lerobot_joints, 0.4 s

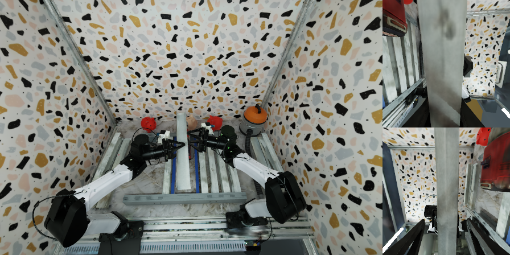R joints 20 77 46 30 -51 89, 311 -50 306, 31 95 -2, -1 -1 -100, 75. L joints -34 77 49 19 44 -84, 267 -11 300, 21 -97 -9, 1 -9 100, 33. Camera -144 -22 891, 67 -5 -74, -9 -100 -1
{"right_j1.pos": 19.9, "right_j2.pos": 77.3, "right_j3.pos": 46.2, "right_j4.pos": 29.5, "right_j5.pos": -51.5, "right_j6.pos": 89.4, "right_grip.pos": 80, "left_j1.pos": -33.6, "left_j2.pos": 76.6, "left_j3.pos": 49.3, "left_j4.pos": 19.4, "left_j5.pos": 43.8, "left_j6.pos": -83.9, "left_grip.pos": 35}

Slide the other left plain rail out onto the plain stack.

{"right_j1.pos": 25.2, "right_j2.pos": 80.0, "right_j3.pos": 48.1, "right_j4.pos": 30.9, "right_j5.pos": -46.4, "right_j6.pos": 90.0, "right_grip.pos": 0, "left_j1.pos": -33.5, "left_j2.pos": 76.6, "left_j3.pos": 49.4, "left_j4.pos": 19.1, "left_j5.pos": 44.0, "left_j6.pos": -83.8, "left_grip.pos": 0}
